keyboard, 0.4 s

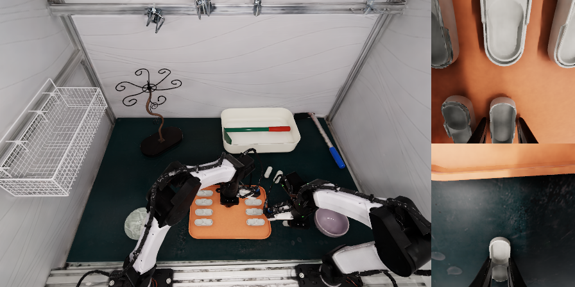R 296 850 330, 0 100 0, 7 0 100, 18. L 57 846 415, 0 100 0, 1 0 -100, 34. Camera 865, 1 76 65, 100 -1 0

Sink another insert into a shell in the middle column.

R> r19 s1 x5 L> r20 s1 x1
